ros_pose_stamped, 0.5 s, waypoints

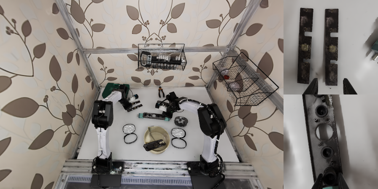R 368 -86 52, 13 43 -90, 96 -28 0, 20. L 451 196 53, 18 -25 -95, -87 -50 -3, 37. Camera -145 48 887, 66 4 -75, 1 -100 -4
right_pose: {position: {x: 0.3677, y: -0.0865, z: 0.0521}, orientation: {x: -0.780, y: -0.582, z: -0.183, w: 0.136}}
right_gripper: {position: 0.0201}
left_pose: {position: {x: 0.4505, y: 0.1962, z: 0.0534}, orientation: {x: 0.853, y: -0.497, z: 0.143, w: 0.066}}
left_gripper: {position: 0.0369}

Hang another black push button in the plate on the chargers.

right_pose: {position: {x: 0.3686, y: -0.0870, z: 0.0529}, orientation: {x: -0.781, y: -0.582, z: -0.183, w: 0.136}}
right_gripper: {position: 0.0166}
left_pose: {position: {x: 0.4505, y: 0.1960, z: 0.0535}, orientation: {x: 0.853, y: -0.497, z: 0.143, w: 0.066}}
left_gripper: {position: 0.0380}
